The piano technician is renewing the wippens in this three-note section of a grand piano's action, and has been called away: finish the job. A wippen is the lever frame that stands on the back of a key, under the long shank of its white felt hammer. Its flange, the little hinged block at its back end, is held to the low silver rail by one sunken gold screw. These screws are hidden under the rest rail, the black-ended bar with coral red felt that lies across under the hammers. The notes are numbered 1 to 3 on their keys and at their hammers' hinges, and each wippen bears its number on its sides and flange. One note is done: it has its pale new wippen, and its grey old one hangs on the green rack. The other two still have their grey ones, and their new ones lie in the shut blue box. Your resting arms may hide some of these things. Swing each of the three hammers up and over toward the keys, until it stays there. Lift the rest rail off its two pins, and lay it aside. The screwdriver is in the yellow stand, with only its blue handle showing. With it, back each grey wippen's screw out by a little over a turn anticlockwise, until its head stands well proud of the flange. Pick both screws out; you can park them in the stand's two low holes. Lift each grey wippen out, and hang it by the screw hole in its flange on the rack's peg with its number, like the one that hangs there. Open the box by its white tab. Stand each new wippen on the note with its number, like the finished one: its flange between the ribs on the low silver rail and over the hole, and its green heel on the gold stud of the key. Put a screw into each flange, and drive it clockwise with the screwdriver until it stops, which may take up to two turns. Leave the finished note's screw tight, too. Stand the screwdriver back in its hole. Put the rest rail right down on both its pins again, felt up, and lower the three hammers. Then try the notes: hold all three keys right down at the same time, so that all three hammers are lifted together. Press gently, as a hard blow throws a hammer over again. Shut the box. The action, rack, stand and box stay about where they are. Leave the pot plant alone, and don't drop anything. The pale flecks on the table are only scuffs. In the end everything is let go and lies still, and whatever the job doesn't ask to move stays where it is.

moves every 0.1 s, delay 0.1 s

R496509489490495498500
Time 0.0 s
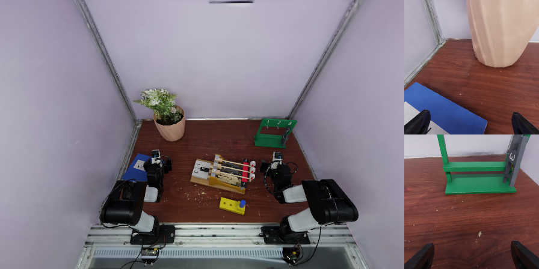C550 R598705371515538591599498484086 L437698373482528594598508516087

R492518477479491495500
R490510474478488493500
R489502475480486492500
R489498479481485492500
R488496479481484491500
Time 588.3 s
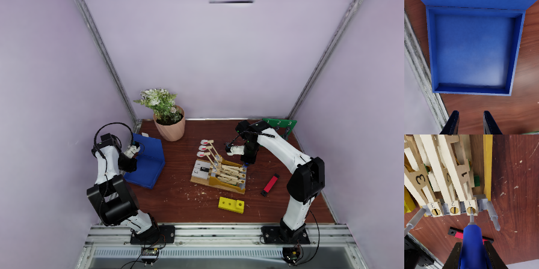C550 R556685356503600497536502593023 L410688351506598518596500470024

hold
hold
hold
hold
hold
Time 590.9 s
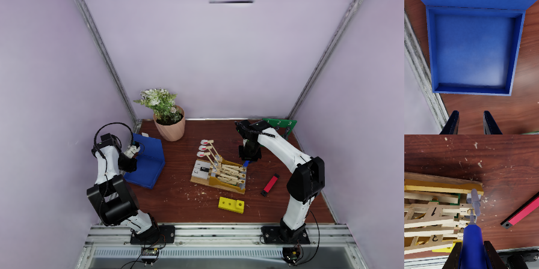C550 R556686357502600497599498490023 L410688351506598518596500470024

hold
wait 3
R501499499500518500490
R501499499501537499490
R501499499501553499490
R501499499501562499490
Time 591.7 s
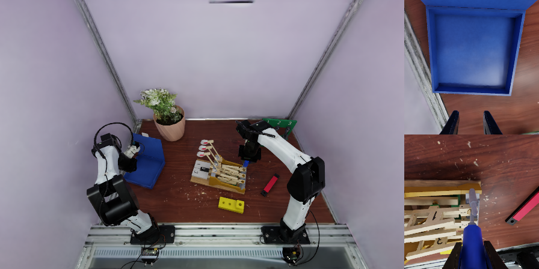C550 R556686357501600497596498471023 L410688351506598518596500470024

R502499499501566499490
R502499499501568499490
R502498499501569499490
R502498499501569499490
R502498499501551499490
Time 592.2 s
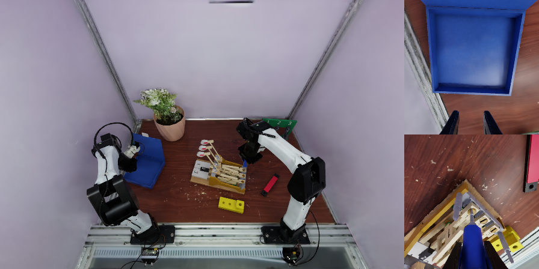C550 R556686356501600498549498413023 L410688351506598518596500470024

R502498499501532499490
R502498499500517500490
R501498499500509500490
R501498499500505500490
R502498499
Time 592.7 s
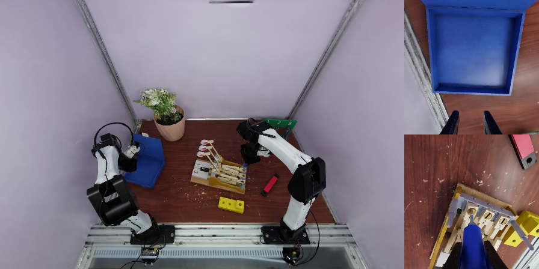C550 R556686356501600498516498401023 L410688351506598518596500470024

R502498499
R502498499
hold
hold
hold
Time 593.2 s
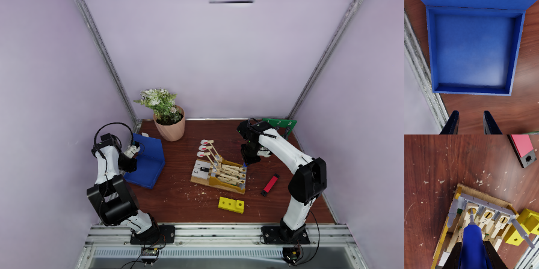C550 R557685356501600498514498401023 L410688351506598518596500470024

hold
R500500500
R500501500
R500501501
R500501502
R500501502
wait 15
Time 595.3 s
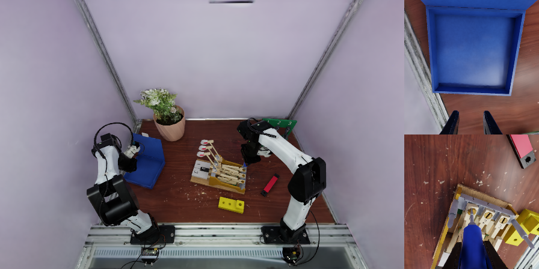C550 R557685356501600498514498401023 L410688351506598518596500470024

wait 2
R501491499503497501490
R501482497506494502490
R501482497506494502490
R501483497506496502490
R500486496504476502490
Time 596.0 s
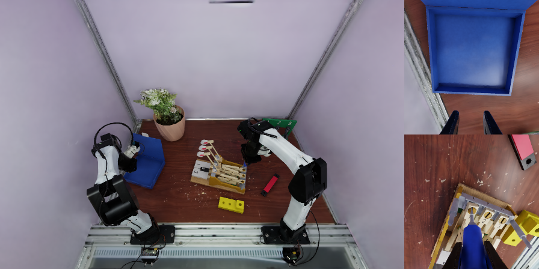C550 R557684356500600499518499402023 L410688351506598518596500470024

R498489495502454501490
R497490494501436501490
R496490494500427501490
R495491495500423501490
R494493495499421500490
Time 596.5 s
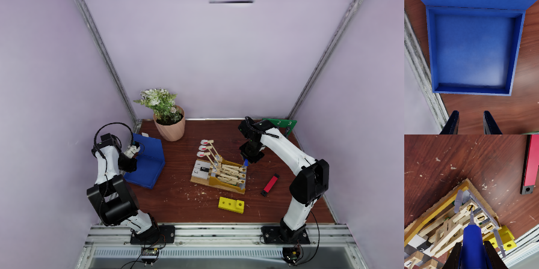C550 R557682356500600499568500427023 L410688351506598518596500470024

R493496495499418500490
R492498496499415499490
R494500497500416499490
R495500499501419499490
R496500500501420499490
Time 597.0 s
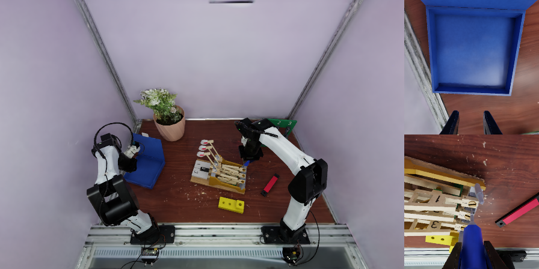C550 R556681355501600498599499514023 L410688351506598518596500470024

R496501500502420499490
R496501500502419499490
R495502500502418499490
R496503499502418499490
R496503497502417499490
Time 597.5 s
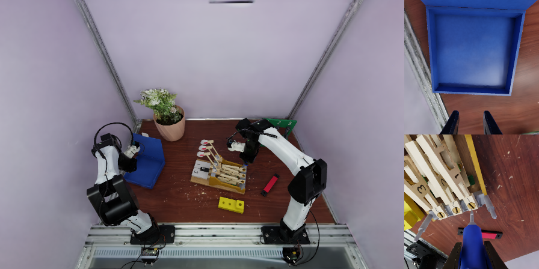C550 R556681356504600500547498588023 L410688351506598518596500470024

R498502497501440500490
R498500498501463501490
R498498499501481501490
R499499499501491501490
R499499498501495501490
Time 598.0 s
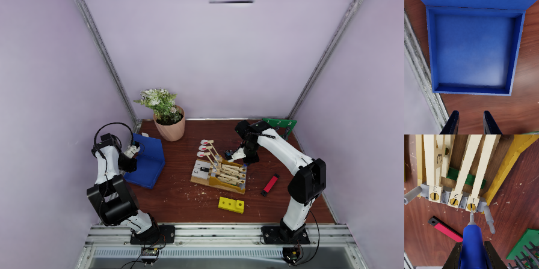C550 R556683356505600501491500600023 L410688351506598518596500470024

R498499498501497502490
R498499498
R498499498
R498499498
R498499497
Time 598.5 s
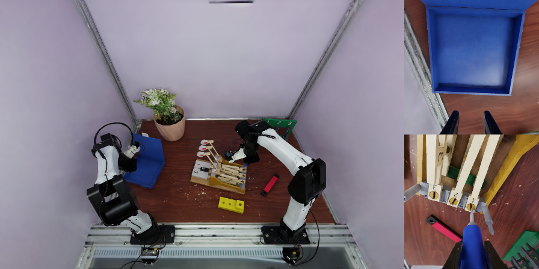C550 R556684356505600501487500599023 L410688351506598518596500470024

R498498498
R498496498
R498496499
R499497499
hold
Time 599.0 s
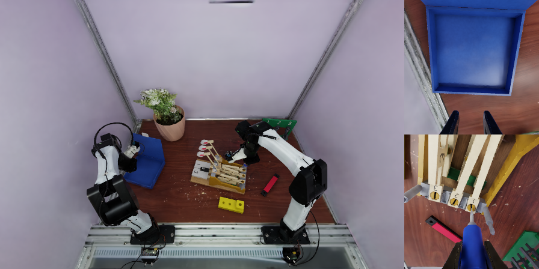C550 R556683356504600502487499599023 L410688351506598518596500470024

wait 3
R500503500499500499490
R500505500
R499506501498500498490
R499508501497500498490
R499510501497500498490
R499511502496500498490
R499511502496500498490
R499511502496500498490
R499509502497500498490
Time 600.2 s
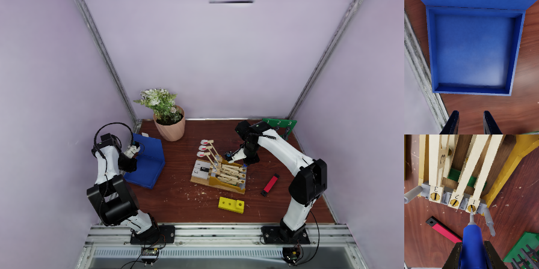C550 R556684356504600501487500599023 L410688351506598518596500470024

R499508501497500498490
R499507501497500498490
R499507501498500498490
R499506501
R500502501
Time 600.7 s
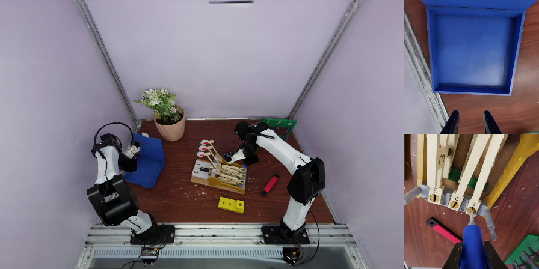C550 R555686356505600499487502599023 L410688351506598518596500470024

hold
R500500501500520499490
R500500501501540499490
R500500501502557499490
R501500501502566499490
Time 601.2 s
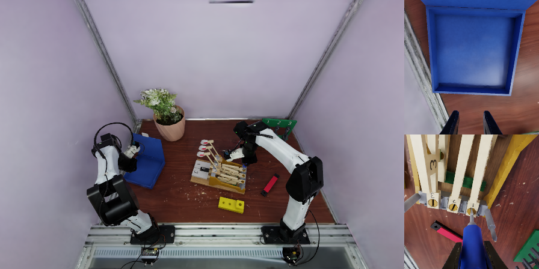C550 R555686356505600498506502600023 L410688351506598518596500470024

R501500501503571499490
R502500501503573499490
R502500502503575499490
R503500502503575499490
R503500502503576499490
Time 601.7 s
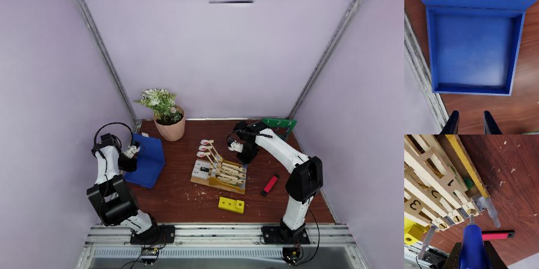C550 R555686356505600497576498565023 L410688351506598518596500470024

R502500502503576499490
R502500501502556500490
R502500501501536500490
R502500501500519500490
R502500501500511500490
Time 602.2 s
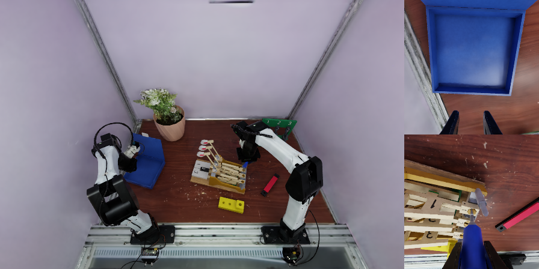C550 R555686356505600497600495504023 L410688351506598518596500470024

R502500502500507500490
R502499502501505501490
R501499502501503500490
R501499502
hold
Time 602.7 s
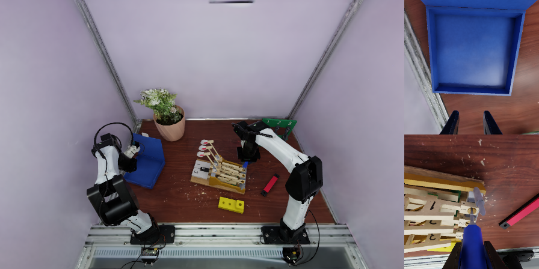C550 R555686356504600496600496496023 L410688351506598518596500470024

hold
R501499502502520500490
R502499502502540500490
R503499502503556499490
R503499502503565499490
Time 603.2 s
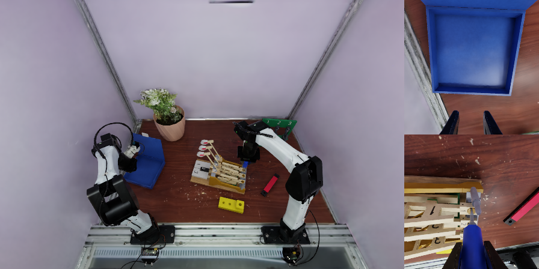C550 R556686356504600496597495476023 L410688351506598518596500470024

R502499501503569499490
R502499500504571499490
R502499500504572499490
R502499499503573499490
R502499498503553499490
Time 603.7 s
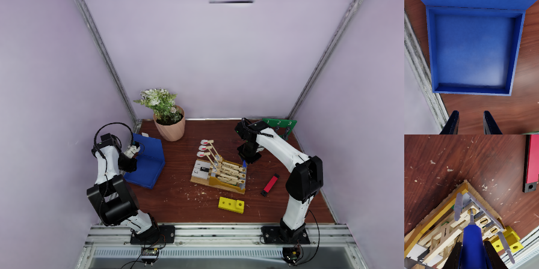C550 R556686357503600497548496413023 L410688351506598518596500470024

R502499498502533499490
R502499498502516500490
R502499498501508500490
R502499497501504500490
R502499497
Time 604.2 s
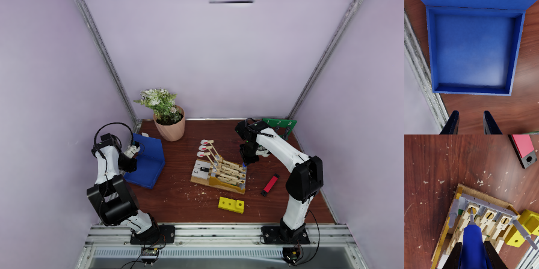C550 R556686357503600497514497401023 L410688351506598518596500470024

R502499497
R502497498
R501497499
R501498499
hold
